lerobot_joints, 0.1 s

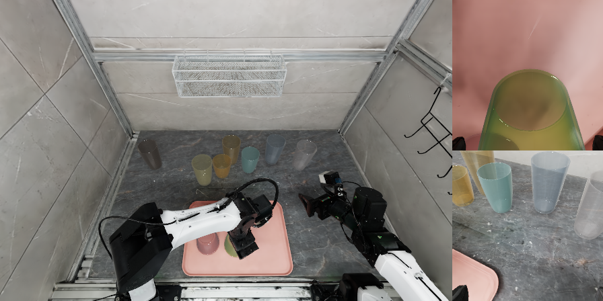R joints 1 46 22 -4 -22 -10, 290 -237 172, 81 38 -44, 42 -91 -1, 92. L joints -60 103 71 -57 -1 3, 166 25 69, 1 0 -100, -88 -47 -1, 91. Camera -46 64 800, 64 0 -77, 0 -100 0
{"right_j1.pos": 1.2, "right_j2.pos": 45.9, "right_j3.pos": 21.7, "right_j4.pos": -3.9, "right_j5.pos": -21.5, "right_j6.pos": -10.5, "right_grip.pos": 100, "left_j1.pos": -60.0, "left_j2.pos": 103.4, "left_j3.pos": 71.2, "left_j4.pos": -57.3, "left_j5.pos": -1.1, "left_j6.pos": 2.7, "left_grip.pos": 99}

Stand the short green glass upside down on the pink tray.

{"right_j1.pos": 1.2, "right_j2.pos": 45.9, "right_j3.pos": 21.7, "right_j4.pos": -3.8, "right_j5.pos": -21.6, "right_j6.pos": -10.5, "right_grip.pos": 100, "left_j1.pos": -59.8, "left_j2.pos": 104.0, "left_j3.pos": 70.4, "left_j4.pos": -56.8, "left_j5.pos": -0.9, "left_j6.pos": 2.9, "left_grip.pos": 100}
